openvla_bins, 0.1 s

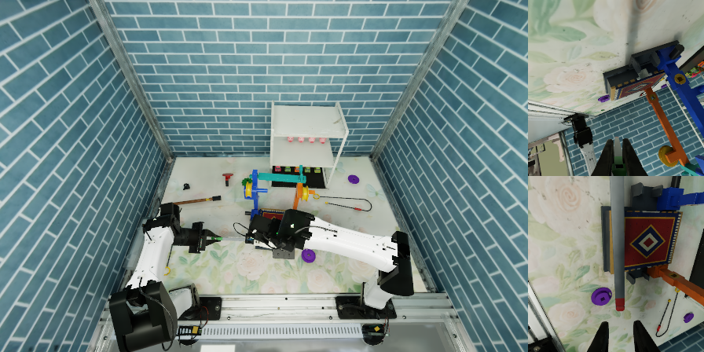R 60 218 723, 1 31 95, 5 -95 31, 24. L -169 228 786, 73 24 64, 3 -95 32, 10. Camera 892, 0 -63 -78

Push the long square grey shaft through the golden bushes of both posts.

133 128 126 128 128 128 66 128 128 128 128 128 128 0
